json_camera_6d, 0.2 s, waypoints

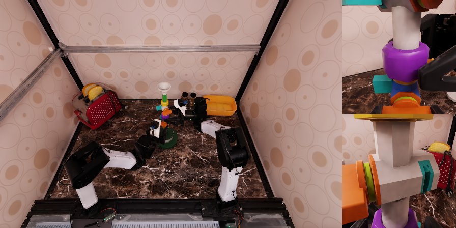R -22 7 834, -100 1 1, 0 -77 64, 57. L -45 62 849, 41 -69 59, 91 31 -26, 45. Camera 878, 1 -64 -77
{"right": {"position": [-0.022, 0.007, 0.834], "rotation": [-0.018, -0.639, -0.769, 0.001, -0.769, 0.639], "gripper": 0.057}, "left": {"position": [-0.045, 0.062, 0.849], "rotation": [0.004, -0.648, -0.762, 0.913, 0.313, -0.262], "gripper": 0.045}}

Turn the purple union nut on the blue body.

{"right": {"position": [-0.028, 0.009, 0.834], "rotation": [-0.022, -0.648, -0.761, 0.029, -0.762, 0.647], "gripper": 0.059}, "left": {"position": [-0.045, 0.062, 0.849], "rotation": [0.003, -0.648, -0.762, 0.914, 0.312, -0.261], "gripper": 0.034}}
